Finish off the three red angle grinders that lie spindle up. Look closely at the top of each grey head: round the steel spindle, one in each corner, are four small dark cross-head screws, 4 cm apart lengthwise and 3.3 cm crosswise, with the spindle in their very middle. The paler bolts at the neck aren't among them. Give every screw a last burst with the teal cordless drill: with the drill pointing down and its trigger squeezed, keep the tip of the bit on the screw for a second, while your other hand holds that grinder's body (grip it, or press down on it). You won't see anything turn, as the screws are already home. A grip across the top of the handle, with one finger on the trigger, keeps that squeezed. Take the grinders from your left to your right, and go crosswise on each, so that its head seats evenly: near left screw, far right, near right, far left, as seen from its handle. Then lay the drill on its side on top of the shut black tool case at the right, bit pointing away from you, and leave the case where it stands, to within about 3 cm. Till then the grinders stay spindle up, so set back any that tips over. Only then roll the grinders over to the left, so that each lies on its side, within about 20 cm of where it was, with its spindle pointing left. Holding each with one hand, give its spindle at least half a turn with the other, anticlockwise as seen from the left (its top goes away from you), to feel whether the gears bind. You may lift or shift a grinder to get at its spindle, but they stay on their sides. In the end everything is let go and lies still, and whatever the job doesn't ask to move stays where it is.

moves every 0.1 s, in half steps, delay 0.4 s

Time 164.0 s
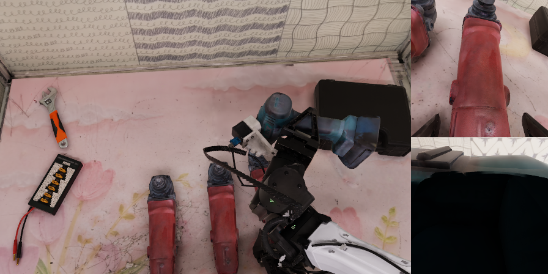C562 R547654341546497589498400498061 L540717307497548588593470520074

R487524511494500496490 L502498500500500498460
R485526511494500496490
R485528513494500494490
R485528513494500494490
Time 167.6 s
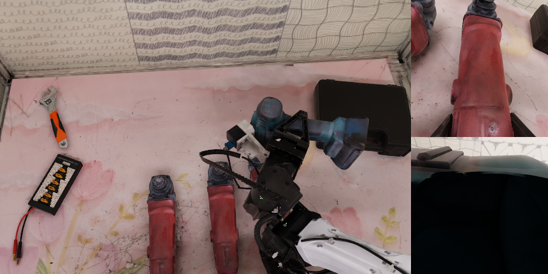C562 R544661343546499589494400502061 L540717307496548588594471520056

R500528498494500494490
R500526498494500494490
R500524498494500494490
R500522498496500494490
R500520500496500496490
R500516500
R500512500498500498490
R500508500
R500508500
R500508500
R500508500
R500508500
R500508500
R500508500
R500506500
R500508500
R500508500
R500506500
R500506500
R500506500
R500506500
R492500496500498500490
R484492493502496502490
R486488493
R488486493
R496484496504498502490
R502480496506500504490
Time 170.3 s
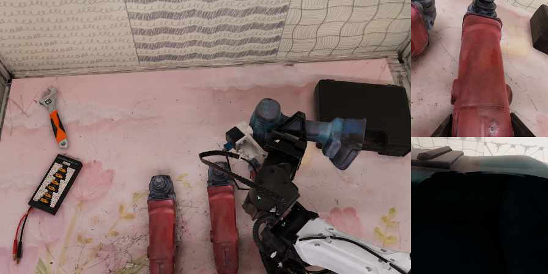C562 R544662344546499589493400503061 L540717307496548588594471520056

R502474496506500506490
R502468496508500508490
R503450490511498511490
R503432482515496515490
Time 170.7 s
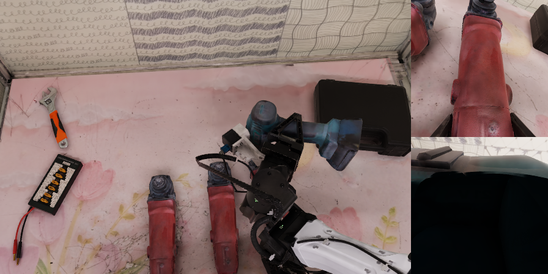C562 R542662343545500589492400503061 L540717307496548588594471520056

R505416476517496517490
R507402472521496521490
R513402473521496521490
R515412477519498519490
R515428487515500517490
R512440495513502515490
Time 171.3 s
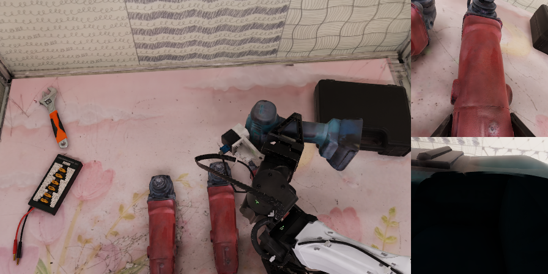C562 R542660342544499590494400501061 L540717307496548588594471520056

R514448507513504513490
R515450519513506513490
R519456529511508511490
R522466539510510509490
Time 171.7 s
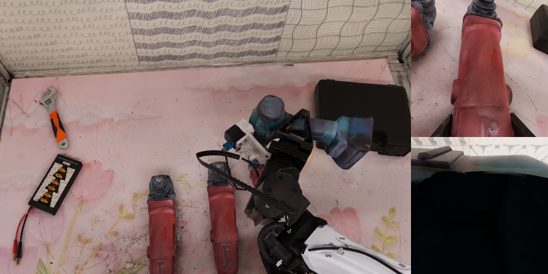C562 R543653340543497590499400497061 L540717307496548588594471520056

R526486545506512504490
R526498545504512502490
R526502541504512502490
R524496533504510502490
